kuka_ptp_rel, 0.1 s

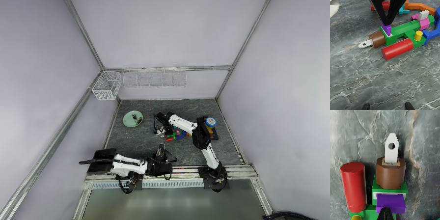R joints 48 127 110 -74 1 -54, 287 17 66, 1 -1 -100, 98 19 0, 0. L joints -91 76 32 -22 -57 -62, 135 62 87, 82 -23 -52, -27 -96 0, 31. Camera -108 38 889, 62 0 -78, -2 -100 -1

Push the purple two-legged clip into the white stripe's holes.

R: PTP_REL {A1 -0.06, A2 0.37, A3 -0.36, A4 0.16, A5 -0.15, A6 -0.06}
L: GRIP(29.9)
